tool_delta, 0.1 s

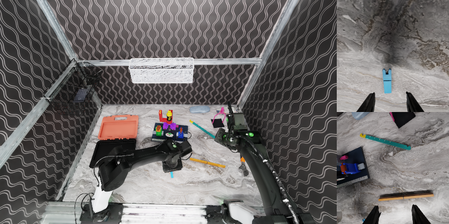R 251 645 376, -3 86 51, 88 26 -40, 42. L 1 819 289, 2 100 1, 99 -2 16, 42. Camera 870, -2 75 66, 100 3 0

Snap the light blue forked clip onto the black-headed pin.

R499500501499500500499 L501497514500500500501
